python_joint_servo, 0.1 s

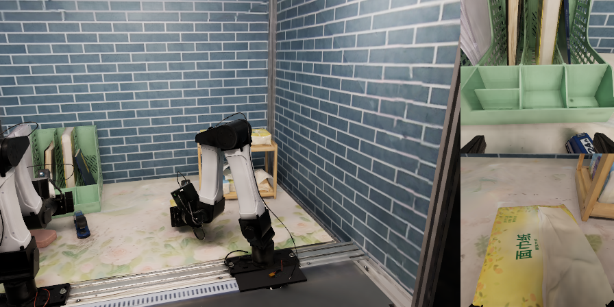R joints 49 104 20 55 42 20, 308 -126 30, 92 4 -38, 5 -100 2, 77. L joints -1 87 13 62 -5 -2, 367 314 105, 97 7 -22, 8 -100 1, 93. Camera -765 -41 581, 93 -21 -30, -23 -97 -1
right.servo_j([0.854, 1.823, 0.340, 0.953, 0.735, 0.353])
right.gripper.move(0.077)
left.servo_j([-0.024, 1.524, 0.223, 1.083, -0.086, -0.027])
left.gripper.move(0.093)

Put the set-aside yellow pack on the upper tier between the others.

right.servo_j([0.858, 1.808, 0.336, 0.958, 0.748, 0.358])
right.gripper.move(0.054)
